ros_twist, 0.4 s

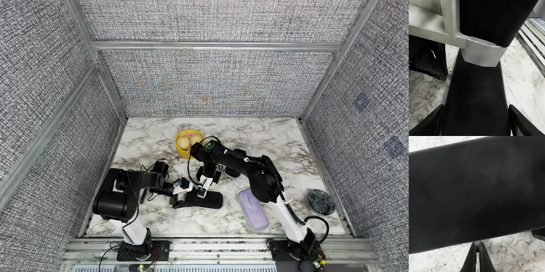R 265 50 26, -25 9 -96, 35 94 -1, 4. L 211 123 39, -10 -88 -46, -99 10 1, 77. Camera -121 68 877, 64 -1 -77, 0 -100 0

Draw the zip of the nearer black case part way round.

right_twist: {linear: {x: -0.004, y: -0.029, z: -0.002}, angular: {x: 0.01, y: 0.02, z: -0.15}}
right_gripper: {position: 0.000}
left_twist: {linear: {x: -0.004, y: 0.005, z: -0.009}, angular: {x: -0.01, y: 0.00, z: -0.01}}
left_gripper: {position: 0.061}
